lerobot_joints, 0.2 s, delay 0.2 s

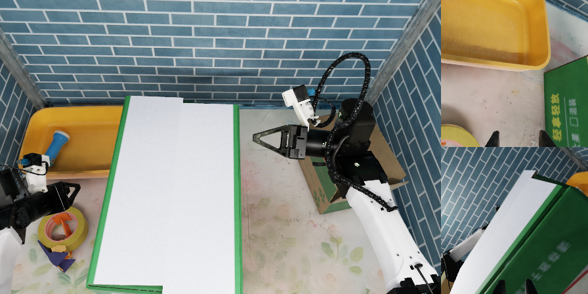R joints 5 91 81 -4 -76 41, 367 -106 388, 14 99 -6, 57 -13 -81, 16. L joints 23 78 54 -28 34 -1, 353 346 171, 67 -33 -66, 1 -89 46, 32. Camera -5 5 963, 52 -5 -85, -2 -100 4
{"right_j1.pos": 5.1, "right_j2.pos": 90.5, "right_j3.pos": 81.3, "right_j4.pos": -4.3, "right_j5.pos": -76.3, "right_j6.pos": 40.8, "right_grip.pos": 17, "left_j1.pos": 22.5, "left_j2.pos": 78.4, "left_j3.pos": 53.5, "left_j4.pos": -27.9, "left_j5.pos": 34.5, "left_j6.pos": -1.1, "left_grip.pos": 34}

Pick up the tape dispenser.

{"right_j1.pos": 10.6, "right_j2.pos": 106.7, "right_j3.pos": 114.8, "right_j4.pos": -33.9, "right_j5.pos": -68.0, "right_j6.pos": 61.6, "right_grip.pos": 0, "left_j1.pos": 24.7, "left_j2.pos": 89.3, "left_j3.pos": 69.2, "left_j4.pos": -59.1, "left_j5.pos": 8.7, "left_j6.pos": 4.7, "left_grip.pos": 48}
